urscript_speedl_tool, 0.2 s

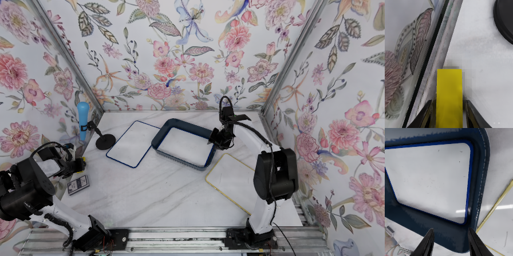R 105 674 450, -37 91 17, 83 41 -39, 41. L -603 780 390, -16 84 53, 96 0 28, 41. Camera 794, 0 77 64, 100 0 0

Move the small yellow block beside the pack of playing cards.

speedl(in_tool([0.000, 0.000, 0.000, 0.00, 0.00, 0.00]), a=5) # right
rq_move(144) # right
speedl(in_tool([0.003, 0.004, -0.002, 0.03, -0.01, 0.01]), a=5) # left
rq_move(135) # left
